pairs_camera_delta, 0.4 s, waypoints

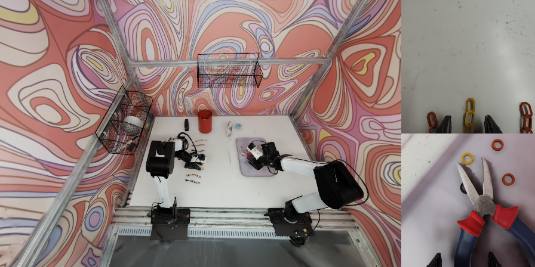R 325 174 940, -28 18 94, 81 -48 33, 41. L -4 207 938, 70 57 42, -26 76 -60, 31. Camera 880, -4 -63 -78

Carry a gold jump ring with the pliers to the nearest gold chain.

R: position x=+3 y=-35 z=-25 rotation rx=+1.9 ry=-3.4 rz=-2.9 grip=+51 | L: position x=+0 y=+3 z=+4 rotation rx=-0.1 ry=+0.2 rz=+0.2 grip=-1
